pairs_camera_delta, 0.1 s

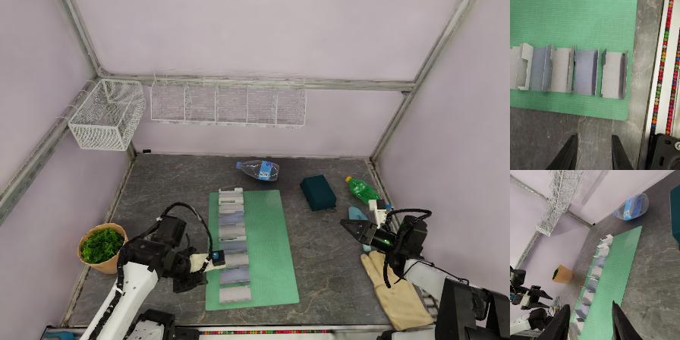R 287 171 811, -82 -35 45, 37 28 89, 40. L -146 298 717, 43 51 75, 17 76 -62, 30. Camera 881, 6 -66 -75

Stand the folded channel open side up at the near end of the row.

R: position x=+0 y=+0 z=+0 grip=-1 | L: position x=-11 y=+2 z=-8 rotation rx=-1.7 ry=+2.6 rz=+2.1 grip=+1
